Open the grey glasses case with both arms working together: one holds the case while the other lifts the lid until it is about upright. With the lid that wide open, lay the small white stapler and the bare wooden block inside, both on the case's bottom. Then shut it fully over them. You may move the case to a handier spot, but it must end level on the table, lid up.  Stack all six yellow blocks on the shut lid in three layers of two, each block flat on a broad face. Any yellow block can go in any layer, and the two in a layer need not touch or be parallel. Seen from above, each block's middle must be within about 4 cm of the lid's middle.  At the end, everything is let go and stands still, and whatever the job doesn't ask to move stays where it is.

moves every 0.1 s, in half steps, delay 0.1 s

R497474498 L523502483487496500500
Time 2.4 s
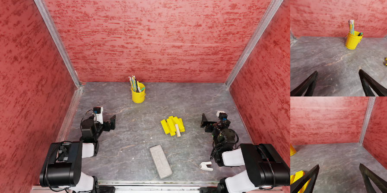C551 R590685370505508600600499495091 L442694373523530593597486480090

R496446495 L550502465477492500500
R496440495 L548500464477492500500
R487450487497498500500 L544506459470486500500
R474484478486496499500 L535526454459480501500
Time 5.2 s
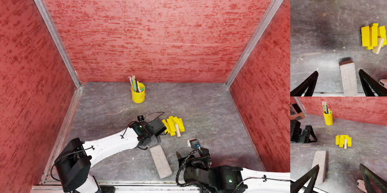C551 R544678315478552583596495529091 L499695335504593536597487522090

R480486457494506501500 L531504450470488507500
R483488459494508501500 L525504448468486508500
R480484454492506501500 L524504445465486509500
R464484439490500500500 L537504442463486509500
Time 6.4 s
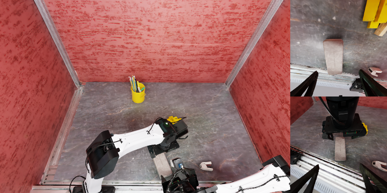C551 R525678291473566570593501536091 L519698321503600504593495535090

R503500492501500496500 L489522481490496510500
R503498492 L489524484491498511500
R502496494 L489526484493498510500
R499498494502500497500 L489530484493498510500
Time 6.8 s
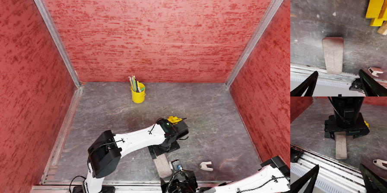C551 R524679290473567569593500536091 L519699320503600502593496536090

R499496494 L488530486493498510500
R500494497 L488526486493498510500
R500490497 L487520487493498510500
R501488498 L485516486493498510500
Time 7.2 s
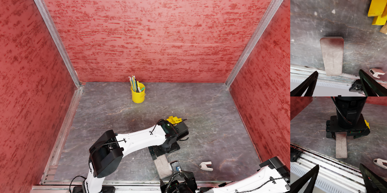C551 R524680289474568569593499536091 L520701320503600502593496536090

R501488498 L483514487494498511500
R503488500 L483514487494498511500
R503490502 L484514488494498511500
R506494505 L484514488494500511500
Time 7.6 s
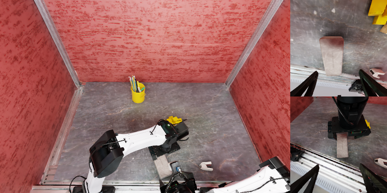C551 R523679288473568568593501536091 L520702320503600501593497537090

R505496504 L485510491495500509500
R503496502 L486504492498500506500
R500496503 L491500495
R499496504 L497498498
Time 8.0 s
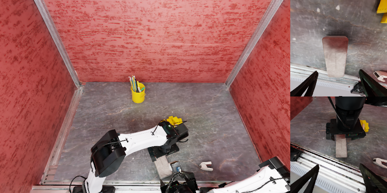C551 R524679289474568569593499536091 L518704318499600499593502537090

R498496503 L500494500
L502494501
L502494504
L502494504
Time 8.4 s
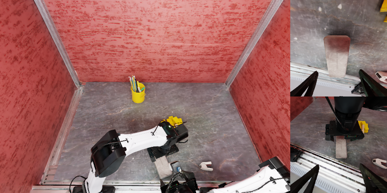C551 R524679289474567570593499536091 L518704318498600499593502537090

L502494504
L502496504
L503496502
L502496504
L502496504
L503496502
L502496504
L502496504
L502496501
L502496501
L497514508501504498500
L491530511501506498500
L490536510500508497500
L490540510500506500500
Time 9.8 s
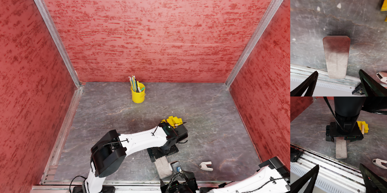C551 R524679289474567570593499536091 L517706318498600499593502536090

L497534510501506496500
L501534508
L499530504
L501526506
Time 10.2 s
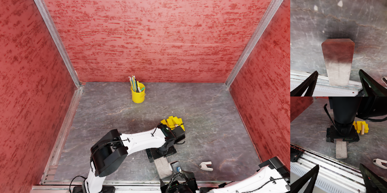C551 R524679289474567570593499536091 L516710319499600499594502534090

L501526506
L498530503
L496532502
L496532502
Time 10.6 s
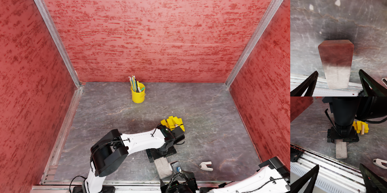C551 R524679289474567570593499536091 L517712319500600500594500533090

L496528502
L494526501
L493526500
L493524500496500505500
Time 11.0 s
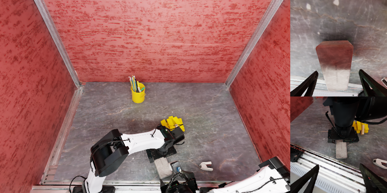C551 R524679289474567570593499536091 L517713319502600501594498533090

L493524500496500505500
L493524500496500505500
L491522498496502505500
L492518497496502505500
